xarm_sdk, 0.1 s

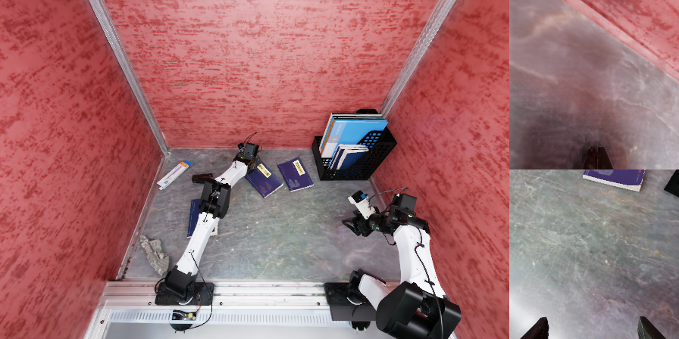R 234 -314 157, 54 39 -75, 57 -82 -1, 59. L 641 58 15, 69 -16 -71, 29 -83 47, 0. Camera -119 62 883, 63 -1 -78, 0 -100 1
right.set_servo_cartesian([234.1, -313.6, 156.5, -179.4, -41.4, 34.7])
right.set_gripper_position(562)
left.set_servo_cartesian([640.8, 57.7, 15.0, 146.4, -31.8, 38.4])
left.set_gripper_position(0)

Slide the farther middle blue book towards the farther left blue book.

right.set_servo_cartesian([234.1, -313.6, 156.6, -179.4, -41.5, 34.7])
right.set_gripper_position(567)
left.set_servo_cartesian([631.5, 56.1, 0.1, 148.7, -30.2, 36.7])
